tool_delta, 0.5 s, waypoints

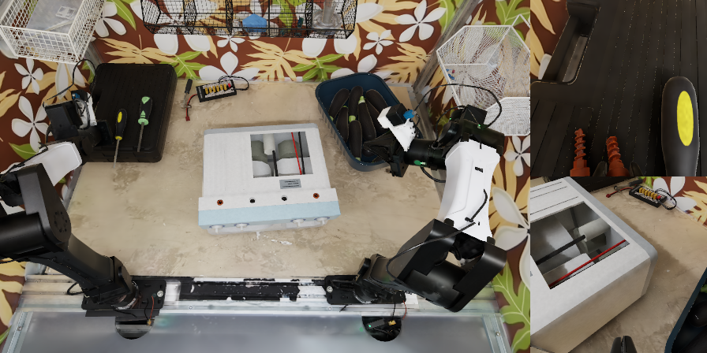R 250 585 399, -72 50 47, 55 1 83, 0. L -470 718 547, -16 64 75, 98 2 19, 14. Camera 834, 1 88 48, 100 -1 0

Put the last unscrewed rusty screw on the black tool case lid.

R500500500500500500500 L493502508497501500486
